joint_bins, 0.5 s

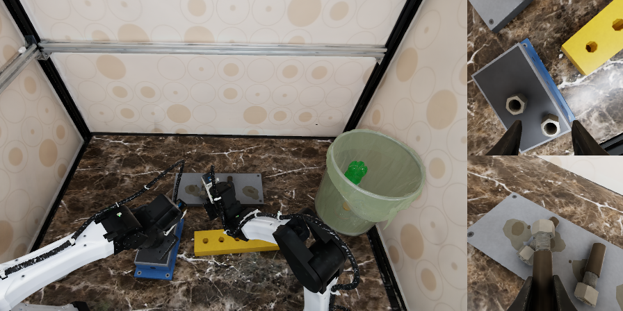R joints 40 108 57 16 12 -1, 403 -10 75, 74 36 -56, 51 -85 13, 21. L joints -46 78 61 -56 -9 -9, 215 117 134, 32 -10 -94, -58 -81 -11, 51. Camera -99 -63 881, 65 -2 -76, 1 -100 3

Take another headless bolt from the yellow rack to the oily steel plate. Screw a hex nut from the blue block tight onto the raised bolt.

133 151 161 85 155 186 29 136 145 140 103 146 104 140
